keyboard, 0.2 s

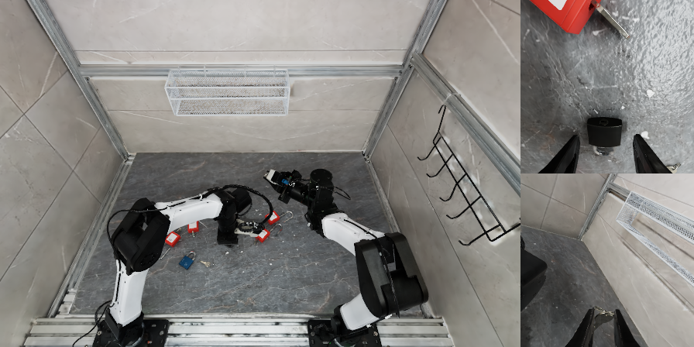R 28 625 519, -80 7 59, 48 -52 71, 16. L -108 851 415, 1 100 0, 1 0 -100, 52. Camera 880, 0 76 65, 100 0 0

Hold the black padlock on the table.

R> x15 L> f5
